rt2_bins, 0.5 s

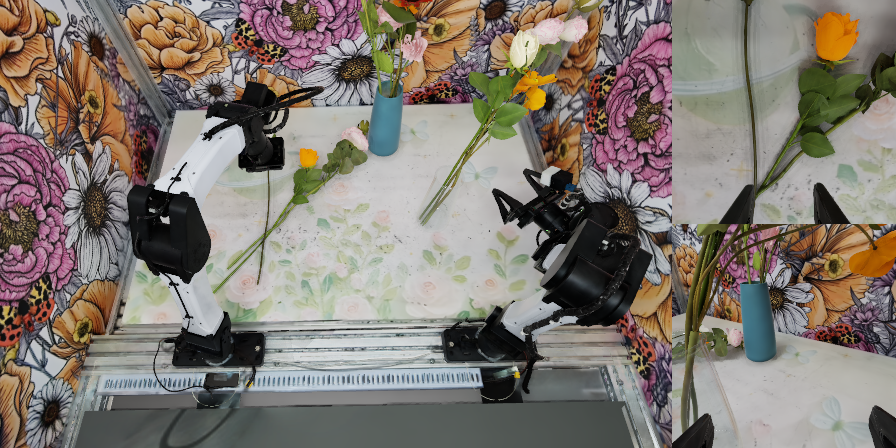R 318 -368 185, 85 53 0, 53 -85 -1, 95. L 403 190 164, 30 -7 -95, 1 -100 8, 37. Camera -160 22 888, 48 1 -88, -1 -100 -2

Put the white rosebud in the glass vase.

0 128 128 128 128 128 128 1 131 138 122 134 137 134 154
